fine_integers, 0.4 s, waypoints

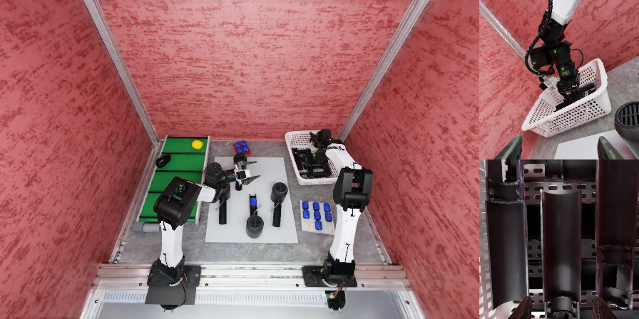R 526 -334 69, 35 2 -94, 6 -100 0, 44. L 382 -18 202, 24 -97 11, -75 -25 -61, 57. Camera -119 57 893, 63 0 -78, 0 -100 1
52599,-33399,6894,-30836,-911,-5550,4434,38173,-1790,20239,9909,-15353,19184,5654

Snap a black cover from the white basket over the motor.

52244,-33534,4476,-30979,-878,-4893,4466,38093,-1841,20240,9944,-15430,19213,5632
